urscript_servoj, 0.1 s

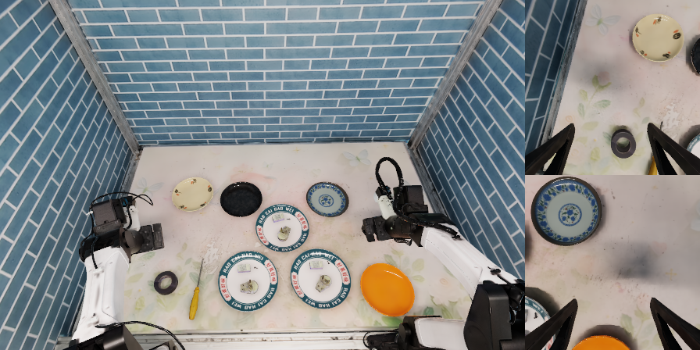R joints -3 76 46 -32 -4 -8, 312 -315 89, 46 4 -89, 9 -100 0, 92. L joints 17 76 58 -42 5 8, 318 388 144, 49 7 -87, 13 -99 -1, 93. Camera -78 74 899, 61 -5 -79, -10 -99 -1
servoj([-0.0604, 1.3297, 0.8085, -0.5667, -0.0665, -0.1375]) # right
rq_move(2) # right
servoj([0.3025, 1.3302, 1.0069, -0.7254, 0.0801, 0.1454]) # left
rq_move(0) # left

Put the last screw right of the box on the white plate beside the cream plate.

servoj([-0.0715, 1.3101, 0.7886, -0.5251, -0.0861, -0.1563]) # right
rq_move(0) # right
